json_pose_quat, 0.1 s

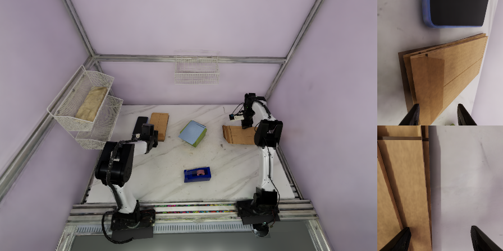R 520 -387 36, 12 -2 -99, 99 -12 12, 73. L 454 221 47, 72 -9 -69, 68 -10 72, 44. Camera -115 77 875, 61 -8 -79, -9 -100 3
{"right": {"position": [0.520, -0.387, 0.036], "rotation": [0.046, 0.747, 0.662, 0.040], "gripper": 0.073}, "left": {"position": [0.454, 0.221, 0.047], "rotation": [0.294, 0.694, 0.604, 0.260], "gripper": 0.044}}

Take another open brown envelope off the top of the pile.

{"right": {"rotation": [0.045, 0.747, 0.662, 0.039], "gripper": 0.074}, "left": {"position": [0.447, 0.220, 0.050], "rotation": [0.289, 0.699, 0.606, 0.247]}}
